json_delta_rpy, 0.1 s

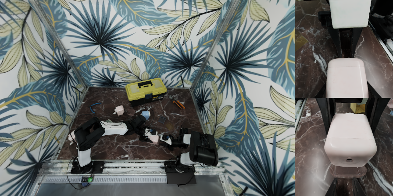R 158 -194 22, 18 84 -52, 98 -20 1, 24. L 179 -124 61, -21 -76 -62, -96 26 0, 53. Camera -99 -65 896, 62 -2 -79, -1 -100 2

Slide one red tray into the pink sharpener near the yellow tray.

{"right": {"position": {"x": 0.6, "y": 3.0, "z": 0.5}, "rotation": {"roll": -0.1, "pitch": -0.2, "yaw": -0.2}, "grip": 0.20}, "left": {"grip": 0.50}}
